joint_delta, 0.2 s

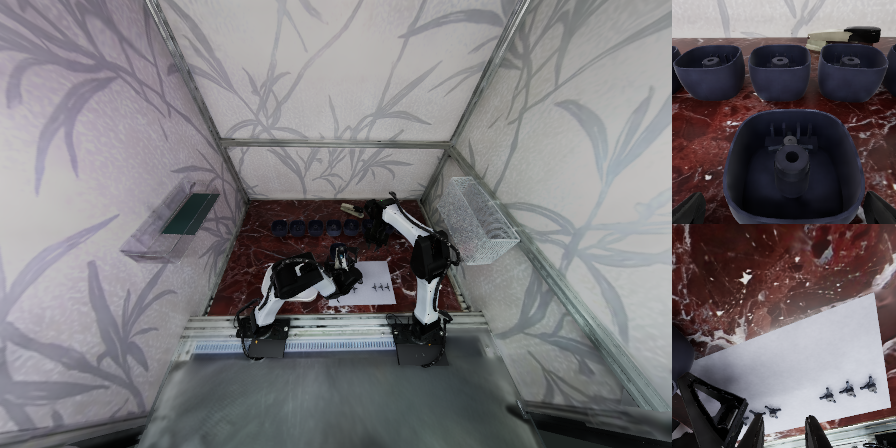R joints 23 117 102 -81 -6 44, 327 -139 125, -13 6 -99, -35 -94 -1, 22. L joints -63 121 48 33 -65 -35, 312 18 50, 95 12 -28, 12 -99 -3, 93. Camera -140 32 867, 63 0 -78, 3 -100 2

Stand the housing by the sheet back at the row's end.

R503498500494502502499 L526514512539543541501
